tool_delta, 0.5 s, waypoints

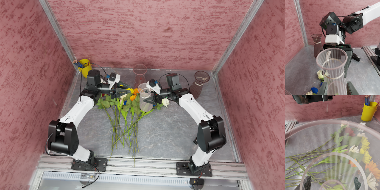R 26 762 483, -91 40 11, 15 7 99, 66. L -75 683 477, 100 8 2, 2 -2 -100, 30. Camera 988, 0 84 54, 100 -1 0

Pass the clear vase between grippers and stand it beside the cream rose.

R530489496508509492459 L500500500500500500501
